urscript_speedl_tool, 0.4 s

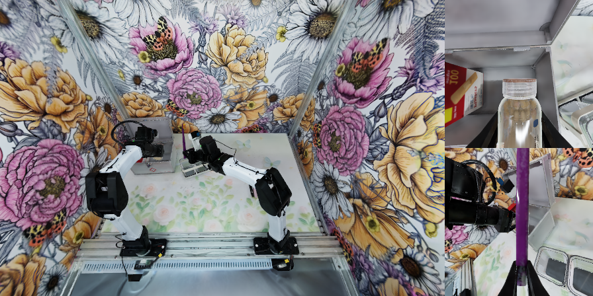R -182 656 526, -83 35 44, 56 48 67, 13. L -363 742 599, 1 83 55, 100 -1 1, 49. Camera 902, 0 76 65, 100 0 0

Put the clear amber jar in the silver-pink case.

speedl(in_tool([0.000, 0.000, -0.001, 0.00, 0.00, 0.00]), a=5) # right
rq_move(255) # right
speedl(in_tool([-0.039, 0.001, 0.107, 0.00, -0.11, 0.01]), a=5) # left
rq_move(232) # left
